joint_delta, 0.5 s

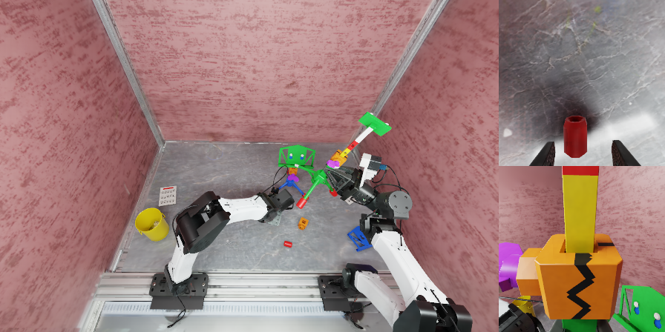R joints -5 52 31 49 -57 36, 266 -184 383, 56 80 23, 83 -52 -19, 20. L joints -57 114 75 -34 -12 -37, 265 -30 40, 34 -12 -93, -31 -95 1, 47. Camera -120 75 863, 63 -2 -78, 0 -100 3

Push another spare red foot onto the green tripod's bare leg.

R500500500500500500481 L507524486530505510501
